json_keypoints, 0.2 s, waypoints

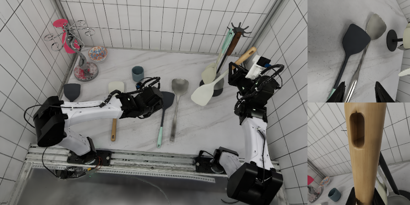R 342 -308 323, 96 27 -1, 23 -85 -46, 19. L 235 -2 144, 56 -40 -73, 27 -74 61, 44. Camera -190 8 867, 51 1 -86, 6 -100 3
{"right": {"points": [226.4, -340.3, 324.1, 337.6, -291.9, 332.3, 346.6, -324.9, 314.4]}, "left": {"points": [167.7, 45.2, 231.4, 243.6, -26.1, 163.7, 226.4, 21.5, 124.6]}}

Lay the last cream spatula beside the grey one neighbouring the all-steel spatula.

{"right": {"points": [233.0, -302.2, 319.0, 352.4, -290.5, 329.3, 353.3, -305.8, 316.4]}, "left": {"points": [166.9, 49.3, 237.0, 260.0, -19.7, 192.2, 242.6, 18.3, 143.5]}}
